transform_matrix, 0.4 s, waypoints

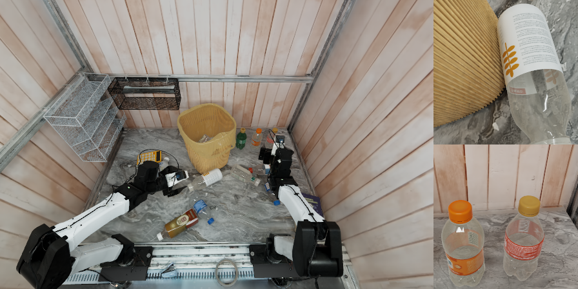R 401 -342 224, 95 -18 -26, -17 -98 6, 94. L 278 89 159, 51 -66 -56, -85 -30 -42, 73. Camera -125 -57 882, 64 -2 -77, -2 -100 1
right matrix: 0.266 -0.168 0.949 0.401 0.010 -0.984 -0.177 -0.342 0.964 0.056 -0.260 0.224; gripper: 0.094
left matrix: -0.110 -0.854 0.509 0.278 -0.692 -0.302 -0.656 0.089 0.714 -0.424 -0.557 0.159; gripper: 0.073

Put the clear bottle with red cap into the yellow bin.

right matrix: 0.630 -0.190 0.753 0.303 -0.113 -0.982 -0.154 -0.363 0.768 0.012 -0.640 0.221; gripper: 0.095
left matrix: -0.551 -0.759 0.346 0.280 -0.553 0.022 -0.833 0.005 0.625 -0.650 -0.432 0.152; gripper: 0.069
